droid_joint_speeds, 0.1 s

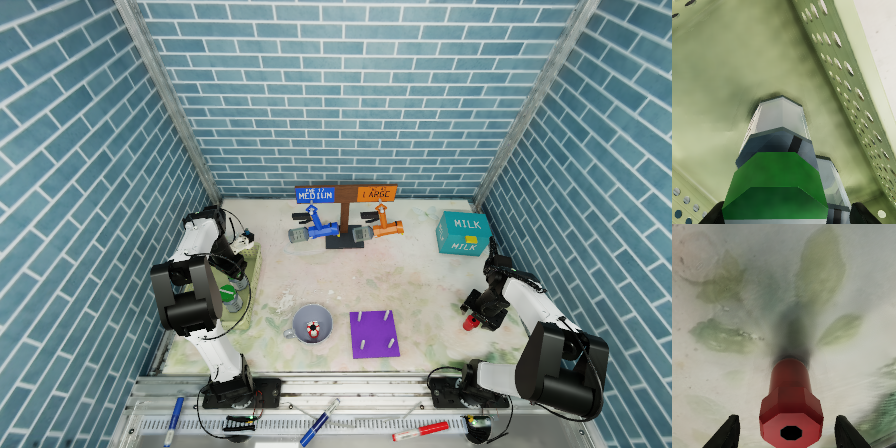R joints -17 75 44 -57 1 26, 189 -364 60, 1 -1 -100, -68 -73 0, 56. L joints 14 105 83 -70 0 45, 321 386 103, -3 -2 -100, -51 -86 3, 68. Camera -128 61 883, 64 -1 -77, 0 -100 1

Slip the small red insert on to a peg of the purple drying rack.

[-0.01, 0.06, 0.01, -0.01, -0.01, -0.01, 0.41, 0.03, 0.00, 0.22, -0.22, 0.05, 0.03, 0.29]
